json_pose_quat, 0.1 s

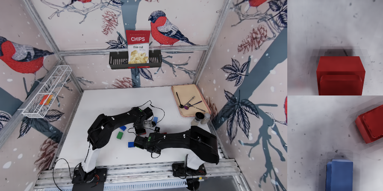R 148 -99 35, 34 -13 -93, -38 -92 -1, 59. L 253 -7 31, -1 2 -100, -98 -17 1, 31. Camera -125 -28 871, 66 -2 -75, -5 -100 -2
{"right": {"position": [0.148, -0.099, 0.035], "rotation": [0.031, 0.963, -0.193, 0.183], "gripper": 0.059}, "left": {"position": [0.253, -0.007, 0.031], "rotation": [0.004, -0.766, 0.643, 0.012], "gripper": 0.031}}

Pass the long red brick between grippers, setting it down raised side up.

{"right": {"position": [0.146, -0.103, 0.028], "rotation": [0.033, 0.964, -0.193, 0.180], "gripper": 0.060}, "left": {"position": [0.253, -0.006, 0.020], "rotation": [0.007, -0.764, 0.645, 0.014], "gripper": 0.020}}
